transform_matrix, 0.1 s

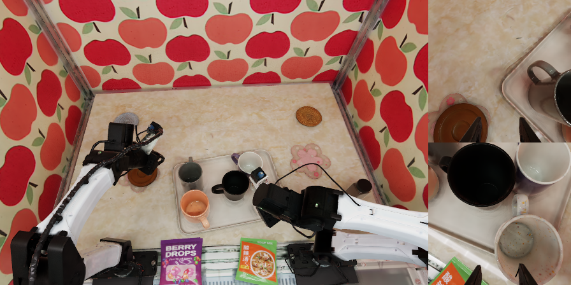R 130 -128 142, 46 23 -86, 52 -85 5, 36. L 299 197 151, 48 -41 -78, -60 -80 4, 36. Camera -135 20 890, 54 -1 -84, -4 -100 -2
right matrix: 0.723 0.520 0.455 0.130 0.470 -0.853 0.228 -0.128 0.507 0.049 -0.861 0.142; gripper: 0.036
left matrix: 0.637 -0.603 0.479 0.299 -0.448 -0.796 -0.406 0.197 0.627 0.044 -0.778 0.151; gripper: 0.036

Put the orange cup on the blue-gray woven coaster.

right matrix: 0.724 0.519 0.455 0.130 0.469 -0.854 0.227 -0.128 0.506 0.049 -0.861 0.142
left matrix: 0.638 -0.580 0.507 0.264 -0.435 -0.814 -0.384 0.180 0.636 0.024 -0.772 0.171
